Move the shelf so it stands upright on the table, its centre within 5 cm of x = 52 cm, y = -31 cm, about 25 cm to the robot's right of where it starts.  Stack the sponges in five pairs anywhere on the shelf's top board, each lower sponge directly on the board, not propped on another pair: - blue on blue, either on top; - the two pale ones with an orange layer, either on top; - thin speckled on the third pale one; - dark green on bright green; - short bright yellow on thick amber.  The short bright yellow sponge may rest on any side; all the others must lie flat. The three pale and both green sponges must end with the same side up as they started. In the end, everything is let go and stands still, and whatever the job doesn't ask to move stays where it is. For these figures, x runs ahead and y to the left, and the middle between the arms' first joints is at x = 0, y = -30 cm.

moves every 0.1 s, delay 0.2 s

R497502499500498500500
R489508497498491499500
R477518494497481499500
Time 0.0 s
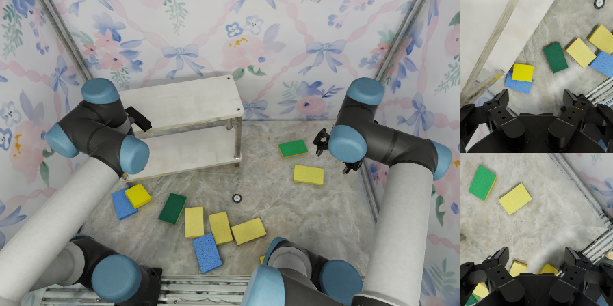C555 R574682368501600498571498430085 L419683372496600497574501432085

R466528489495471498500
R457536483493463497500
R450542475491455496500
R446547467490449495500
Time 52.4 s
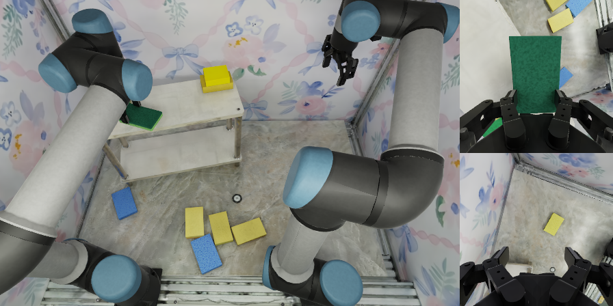C555 R576646427500600500531500405084 L418654401500600500473500404054

L436503536500473500490
L470502516500487500490
L493502504499496500490
hold
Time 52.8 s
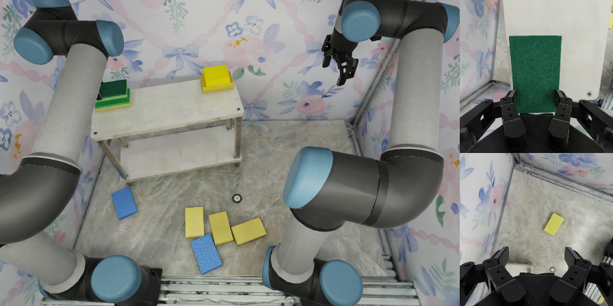C555 R576646427500600500531500405084 L390653421500600500520500402054

hold
hold
hold
L500506501
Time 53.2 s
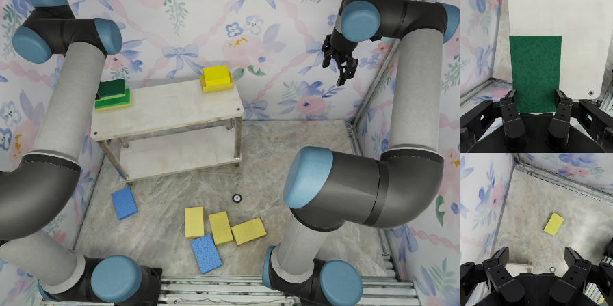C555 R576646427500600500531500405084 L389653422500600499522499403054

L500510501
L500510501501501500490
L500509500
L500509500
L500507499
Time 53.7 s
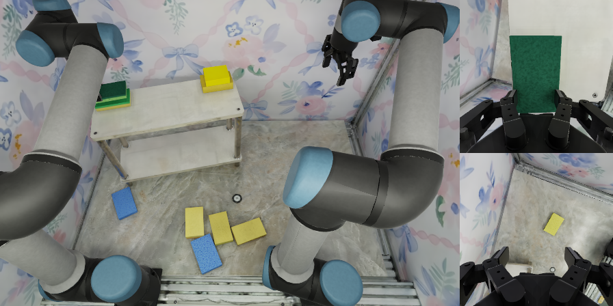C555 R576646427500600500531500405084 L389656422500600500522500402054

L500505499
L500505499
L500504499500500500519
L500502499500500500519
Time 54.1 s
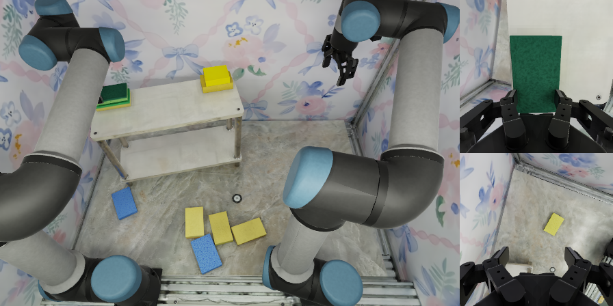C555 R576646427500600500531500405084 L389659422500600500522500402054

L500500499500500500519
L500500499500500500511
hold
hold
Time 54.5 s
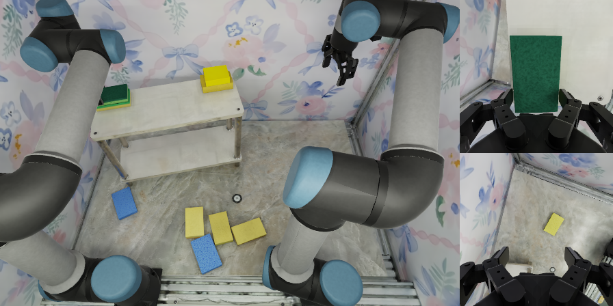C555 R576646427500600500531500405084 L389659422500600500522500402072

L500496499500500500513
L500492499500500500513
L500489500500500500513
L500488501
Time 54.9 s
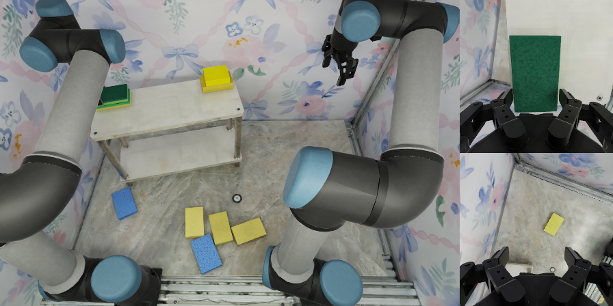C555 R576646427500600500531500405084 L389659422500600500522500402078

L500489501
L500489501
L500493501
L500497501
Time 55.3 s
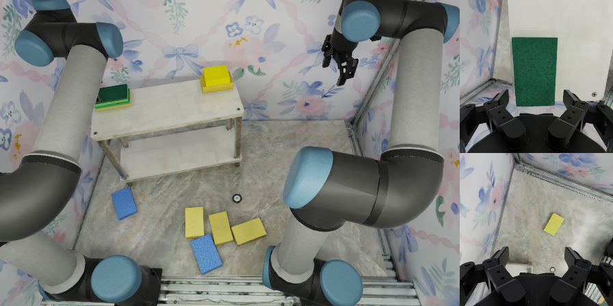C555 R576646427500600500531500405084 L389655422500600500522500402085

hold
hold
L510500496500502500500
L536499480499509499500
L568500457499517497500
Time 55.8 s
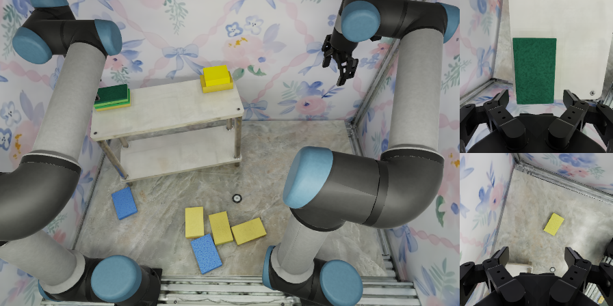C555 R576646427500600500531500405084 L389653422500600500522500402085

L589503433499524496500
L593509416499528495500
L583515408498530496500
L565521411498528496500
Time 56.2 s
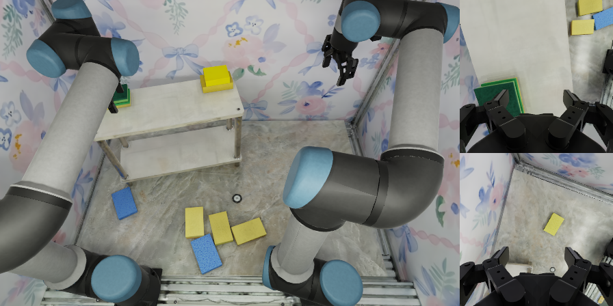C555 R576646427500600500531500405084 L413654404503600498500498400085

L544521425498523497500
L525516451499515497500
L510507478499507499500
L503502495
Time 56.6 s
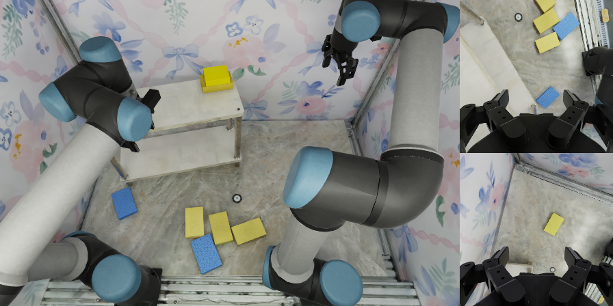C555 R576646427500600500531500405084 L435661374507600494468497405085

hold
hold
hold
hold
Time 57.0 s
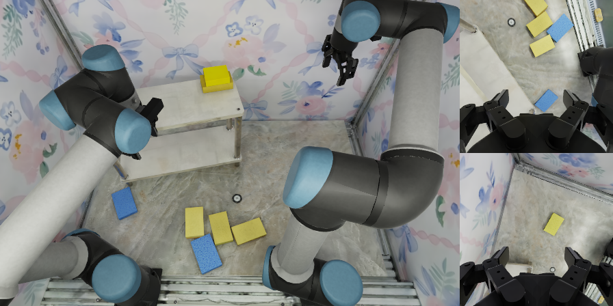C555 R576646427500600500531500405084 L436662371507600493464496407085

L504504501500501500500
L514516506500505499500
L529532511499511498500
L543550514498518498500
L554564511497522497500
L560577506497526497500
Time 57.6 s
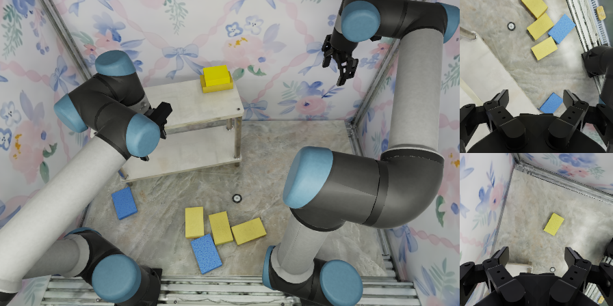C555 R576646427500600500531500405084 L443669373508599492456497410085

L562585497497528496500
L559589486497530496500
L554589476496530496500
L545585468496529496500
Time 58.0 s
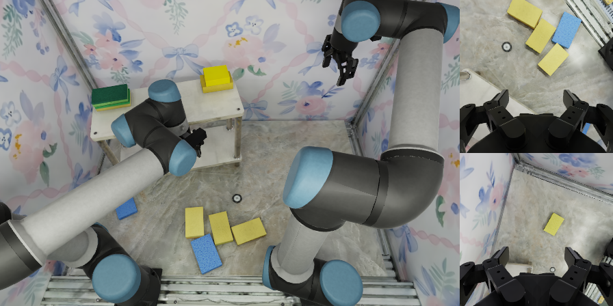C555 R576646427500600500531500405084 L464697374509599486429496430085

L536579463496527496500
L525568462497524496500
L517555465497521497500
L509541472498516498500
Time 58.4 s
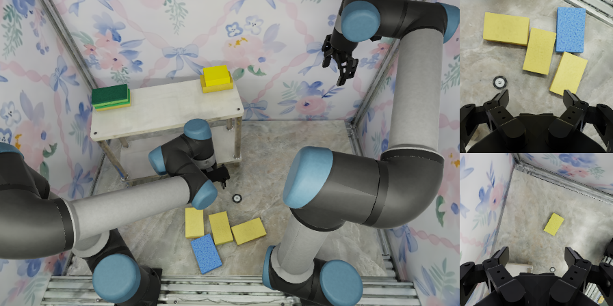C555 R576646427500600500531500405084 L480727363507597479409498459085

L505525481498510499500
L501511491499504499500
L500503497
hold
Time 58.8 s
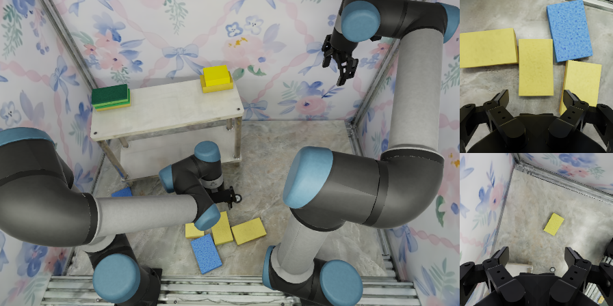C555 R576646427500600500531500405084 L484741354506597475403500477085

hold
hold
L500504498
L501508496
L501511494500499500500
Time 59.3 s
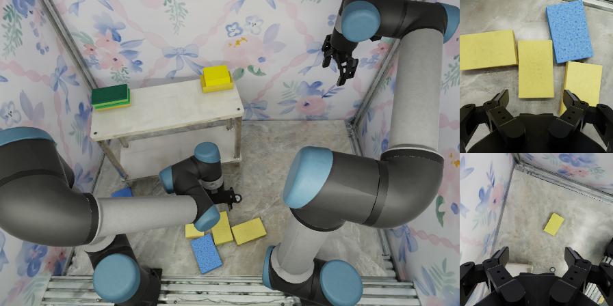C555 R576646427500600500531500405084 L484742353506597475403500477085

L501511494
L501511494500498501500
L502511494
L502511494
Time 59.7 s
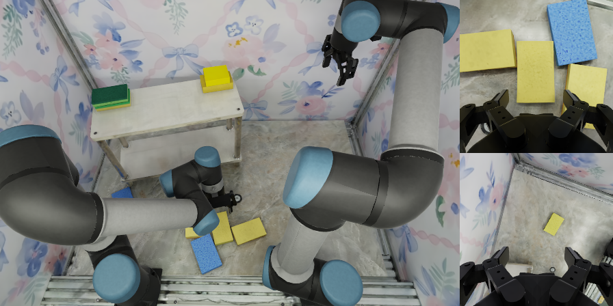C555 R576646427500600500531500405084 L484745351506597475403500476085

L502511494
L501507496
L501506496
L501506496
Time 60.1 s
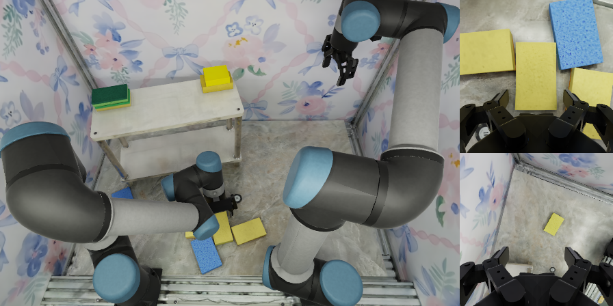C555 R576646427500600500531500405084 L485749349506597475403499475085

L501507496
L500505496
L500504497
L501504497500500500460
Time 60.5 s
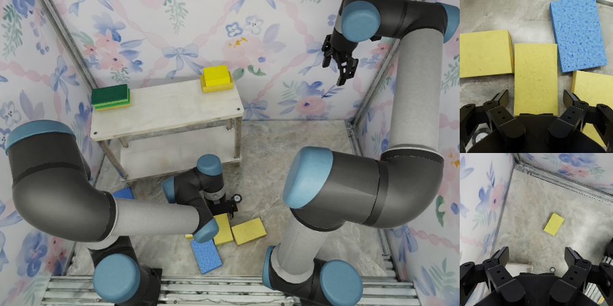C555 R576646427500600500531500405084 L485751348506597475403499475085

L501503499500500500460
L500501499500500500460
L500500499500500500473
L500500499500500500487
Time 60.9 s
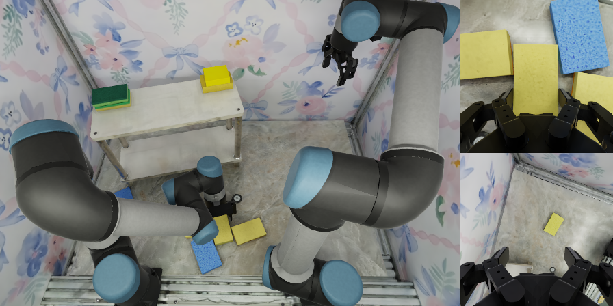C555 R576646427500600500531500405084 L485752347506597475403499475062

L500500500500500500488
L500500500500500500488
hold
L500494500
L500488500
L501484500
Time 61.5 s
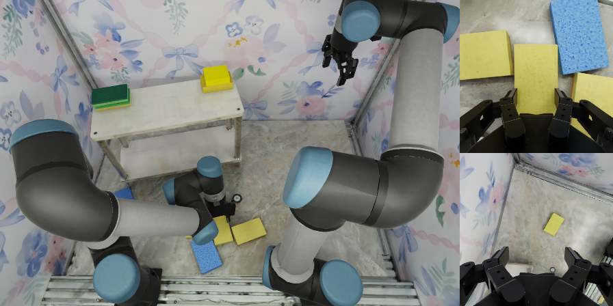C555 R576646427500600500531500405084 L485752347506597475403499475055

L501483501
L501489501
L501494501
L501499501
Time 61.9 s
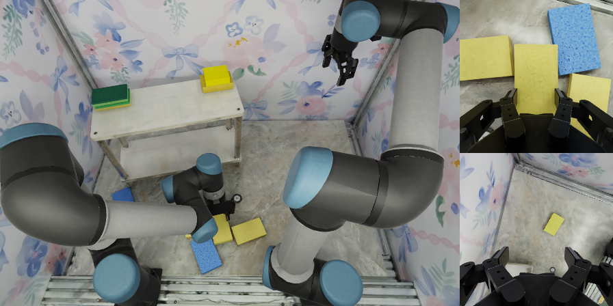C555 R576646427500600500531500405084 L485747347505597475403499475054

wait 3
L502494505501497500490
L506479516501490500490
L509457532501480500490
L507433547501470501490
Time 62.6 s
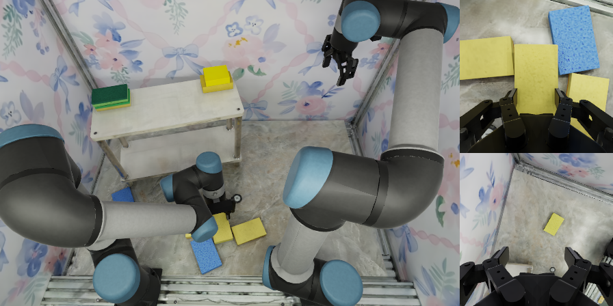C555 R576646427500600500531500405084 L485745348506597475404499473055

L500411555501463501490
L488394557501458501490
L475384551501457500490
L462381542501457500490
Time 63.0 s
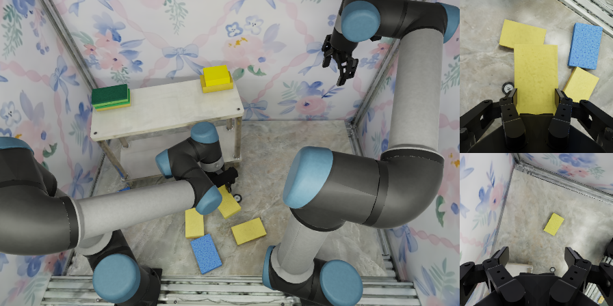C555 R576646427500600500531500405084 L487720365513597480421499439055

L454386528500459499490
L451401516500464499490
L458422506500472499490
L471451501500483499490
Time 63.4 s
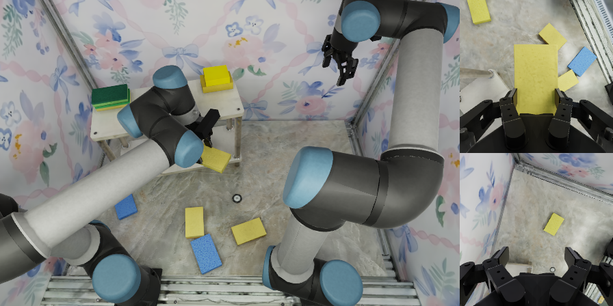C555 R576646427500600500531500405084 L474678379522597490462499407055

L487478500500492500490
L496495500
hold
hold
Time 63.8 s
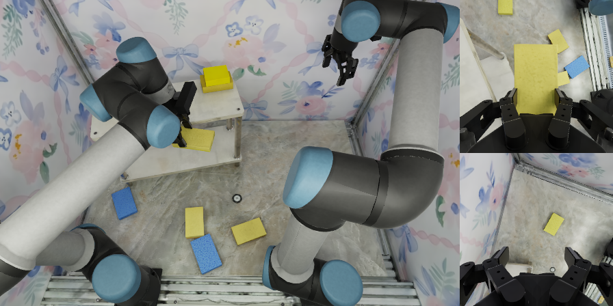C555 R576646427500600500531500405084 L465661380524597495482499402055

hold
L497498511500497500490
L488492542500491499490
L471487581500483499490
L450488610500477499490
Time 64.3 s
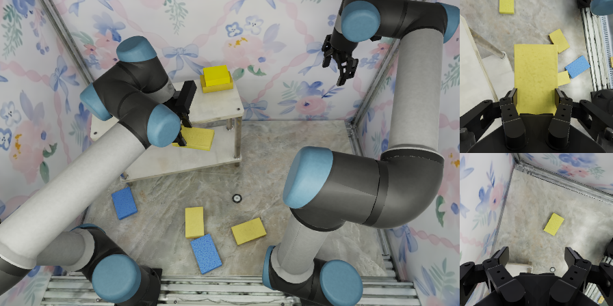C555 R576646427500600500531500405084 L464660382524597496485499401055

L431495617499474499490
L425502603499477499490
L441505570500484499490
L471504532500493500490
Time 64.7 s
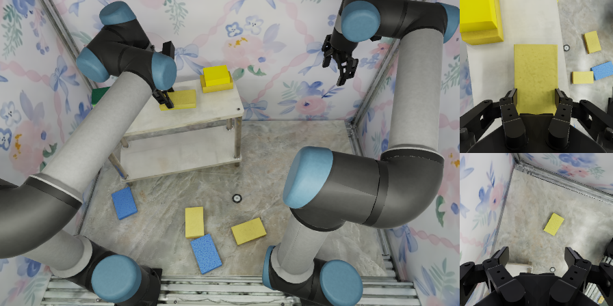C555 R576646427500600500531500405084 L446657420526597502513499401055

L493502507
hold
hold
hold
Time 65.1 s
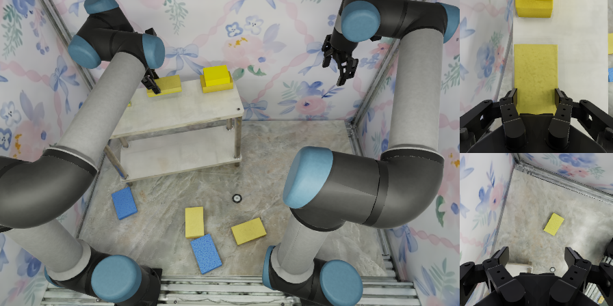C555 R576646427500600500531500405084 L435658432526597505522499403055

L500506501
L500510501
L500511501
L500510500
L499510500
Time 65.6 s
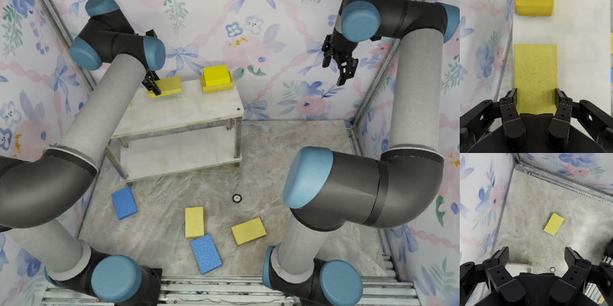C555 R576646427500600500531500405084 L435659433526597505522499403055

L499509500
L499506500
L500506500
L500505500500500500517
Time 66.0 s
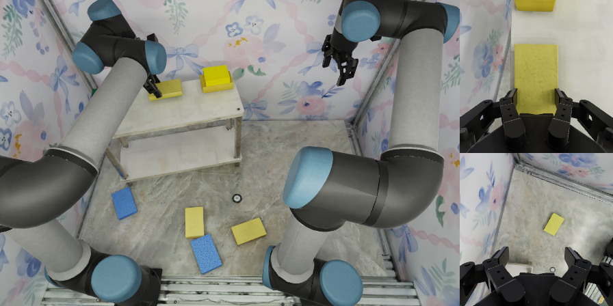C555 R576646427500600500531500405084 L435662433526597505522499403055

L500504500500500500517
L500502500500500500517
L500502500500500500509
hold
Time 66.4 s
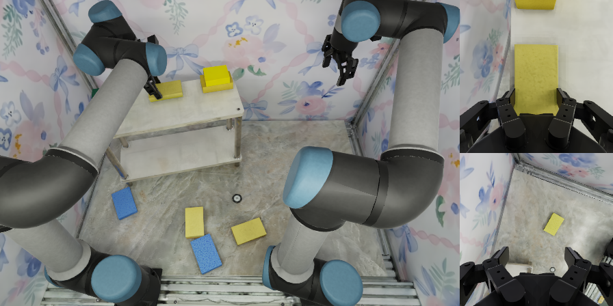C555 R576646427500600500531500405084 L435663433526596505522499403067

hold
L500496499500500500514
L500492500500500500514
L500488500500500500514
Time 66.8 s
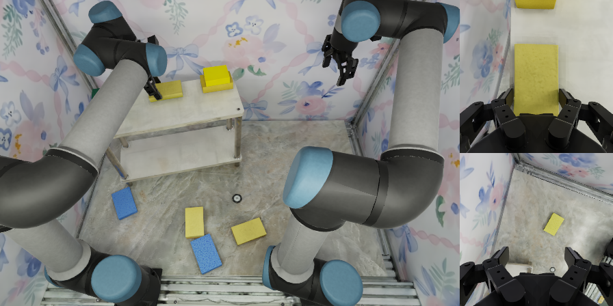C555 R576646427500600500531500405084 L435664433526597505522499403071

L500488500
L500488500
L500488500
L500491501
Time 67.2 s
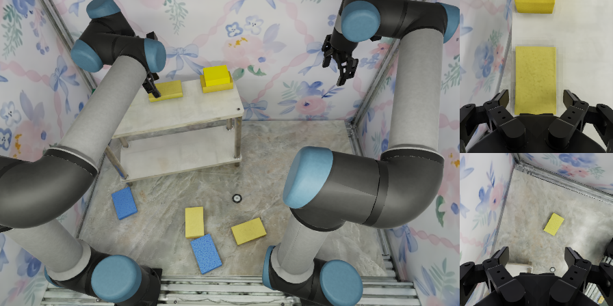C555 R576646427500600500531500405084 L435660433526597505522499403085

L500496501
hold
hold
hold
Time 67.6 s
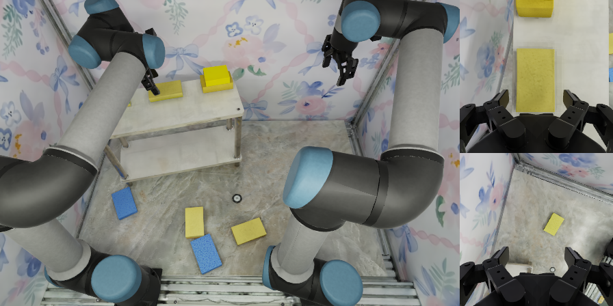C555 R576646427500600500531500405084 L435658433526597505522499403085

L513497504
L547490510
L592482515
L628476512
L641476502
L628479492
